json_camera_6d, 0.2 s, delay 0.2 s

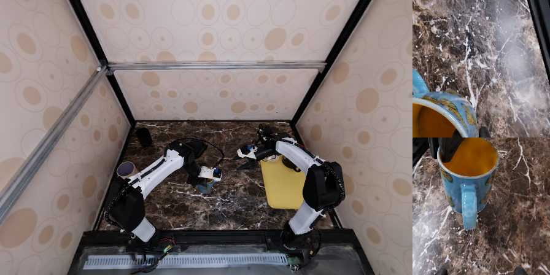R 148 125 812, -85 44 30, -23 -80 55, 49. L -4 208 771, 46 69 55, -27 70 -66, 10. Camera 885, 1 -63 -77
{"right": {"position": [0.148, 0.125, 0.812], "rotation": [-0.482, -0.399, -0.780, -0.226, -0.804, 0.550], "gripper": 0.049}, "left": {"position": [-0.004, 0.208, 0.771], "rotation": [0.847, -0.155, -0.508, -0.267, 0.703, -0.659], "gripper": 0.010}}

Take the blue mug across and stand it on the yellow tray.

{"right": {"position": [0.141, 0.132, 0.793], "rotation": [-0.407, -0.497, -0.766, -0.266, -0.738, 0.620], "gripper": 0.050}, "left": {"position": [0.011, 0.196, 0.753], "rotation": [0.790, -0.157, -0.592, -0.318, 0.721, -0.615], "gripper": 0.000}}
